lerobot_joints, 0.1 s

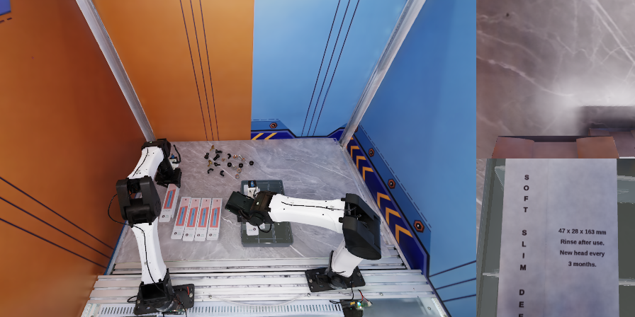R joints 60 97 71 -50 31 58, 250 -47 119, 55 -8 -83, -6 -100 6, 94. L joints 1 130 116 -78 2 7, 432 310 87, -3 -3 -100, -10 -99 3, 48. Camera -123 35 847, 67 -4 -74, -10 -99 -3
{"right_j1.pos": 59.9, "right_j2.pos": 96.6, "right_j3.pos": 71.3, "right_j4.pos": -50.0, "right_j5.pos": 31.0, "right_j6.pos": 57.6, "right_grip.pos": 98, "left_j1.pos": 1.0, "left_j2.pos": 129.6, "left_j3.pos": 116.1, "left_j4.pos": -77.6, "left_j5.pos": 2.4, "left_j6.pos": 7.4, "left_grip.pos": 50}

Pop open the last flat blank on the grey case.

{"right_j1.pos": 59.5, "right_j2.pos": 94.7, "right_j3.pos": 71.0, "right_j4.pos": -49.8, "right_j5.pos": 30.2, "right_j6.pos": 58.5, "right_grip.pos": 99, "left_j1.pos": 0.6, "left_j2.pos": 131.6, "left_j3.pos": 113.5, "left_j4.pos": -75.6, "left_j5.pos": 0.5, "left_j6.pos": 9.1, "left_grip.pos": 37}
